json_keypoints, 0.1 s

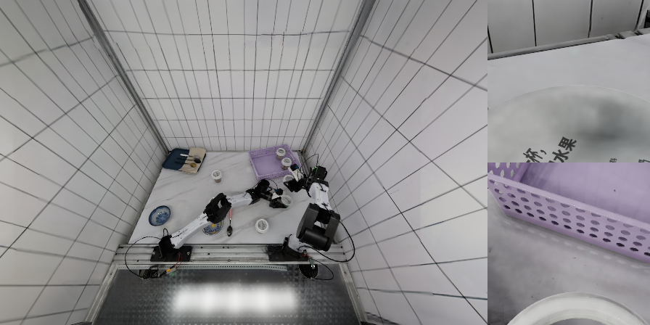R 356 -352 155, 62 45 -65, 57 -82 -2, 70. L 271 -337 25, -34 -92 -18, -94 34 0, 50. Camera -127 -78 901, 64 0 -77, 0 -100 0
{"right": {"points": [281.9, -405.6, 232.3, 329.9, -314.7, 155.8, 381.7, -388.6, 153.7]}, "left": {"points": [311.8, -225.8, 46.3, 238.6, -324.9, 24.9, 304.3, -348.7, 24.7]}}

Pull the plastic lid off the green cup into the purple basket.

{"right": {"points": [365.9, -385.3, 233.5, 437.9, -314.9, 155.5, 464.5, -395.7, 153.6]}, "left": {"points": [312.2, -226.0, 48.1, 241.4, -326.1, 26.8, 303.9, -348.2, 25.8]}}
